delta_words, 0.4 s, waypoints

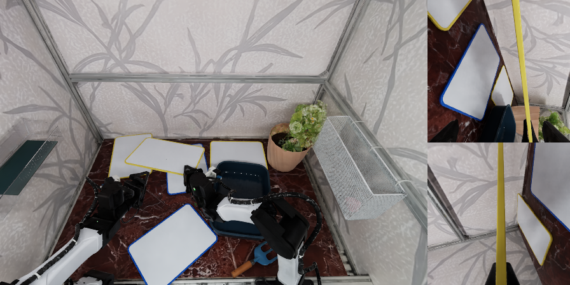R -96 708 522, -43 19 88, -5 97 -24, 6. L -254 708 455, 27 36 89, 27 -92 29, 75. Camera 888, 2 73 69, 100 -2 0

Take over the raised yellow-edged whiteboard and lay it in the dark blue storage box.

R left 2 tipaway 0 close 6 L right 32 up 24 away 17 tipaway 4 ccw 6 tipright 11 open 1
